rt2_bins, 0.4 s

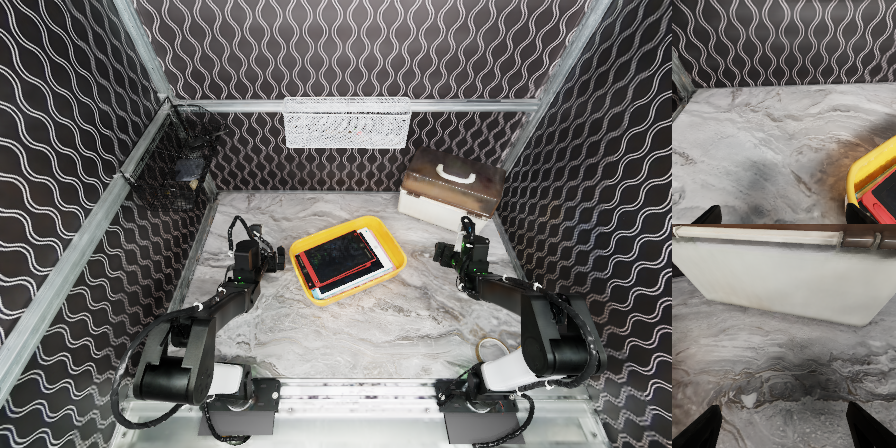R 408 -315 94, 82 -8 -56, -16 -98 -9, 88. L 387 283 119, 87 -1 -49, -2 -100 -2, 94. Camera -119 58 882, 62 0 -78, 1 -100 0

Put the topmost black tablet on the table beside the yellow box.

0 135 143 142 128 148 143 39 138 112 137 114 154 127 0
